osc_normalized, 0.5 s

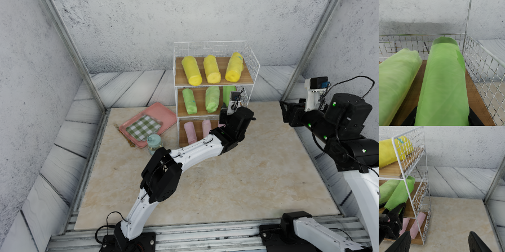R 310 -285 417, 96 7 -27, 7 -100 0, 63. L 452 -127 283, 99 -9 -11, -8 -100 2, 42. Camera -117 77 830, 64 -3 -76, -6 -100 0

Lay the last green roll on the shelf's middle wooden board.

[0.000, 0.000, 0.000, 0.000, 0.000, 0.000, -0.34, 0.018, -0.001, -0.014, 0.000, -0.003, 0.012, -0.41]
